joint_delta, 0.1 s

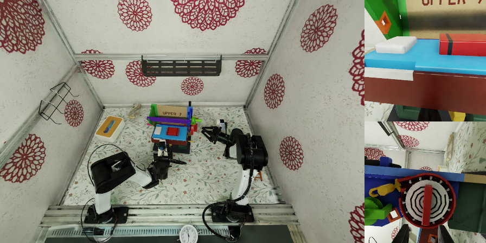R joints -7 116 41 78 -70 91, 402 -194 157, 45 89 3, 7 0 -100, 30. L joints -58 113 37 64 -58 -9, 331 38 117, 100 0 -9, 0 -100 -2, 0. Camera -130 -64 879, 64 0 -77, -1 -100 0

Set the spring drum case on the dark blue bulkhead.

L507423517463504538500
